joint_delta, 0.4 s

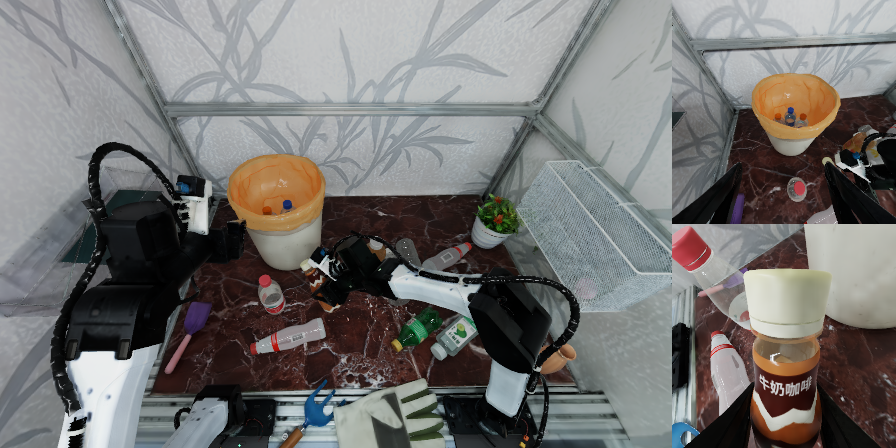R joints 47 111 72 -9 -24 -2, 292 101 98, 14 73 -67, 87 -41 -26, 53. L joints 0 55 79 -49 6 2, 286 282 394, 90 -9 -43, -11 -99 0, 80. Camera -49 59 795, 64 0 -77, -1 -100 0

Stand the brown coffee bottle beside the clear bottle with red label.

R493546419846390465459 L500500500500500500501
